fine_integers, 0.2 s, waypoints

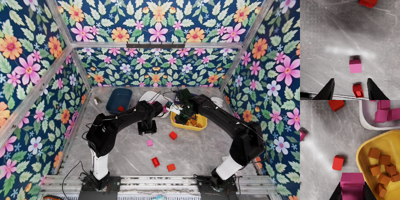R 312 -124 153, 22 21 -95, 81 -58 6, 31. L 253 67 95, -1 1 -100, 15 -99 -1, 56. Camera -152 50 875, 65 0 -76, 0 -100 0
31222,-12360,15254,-26800,-14029,-4485,3079,25298,6677,9460,-31214,-2435,207,5613

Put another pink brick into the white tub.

35048,-10666,15046,-27120,-14137,-4719,0,22914,5120,8416,-31207,-4384,7,5606
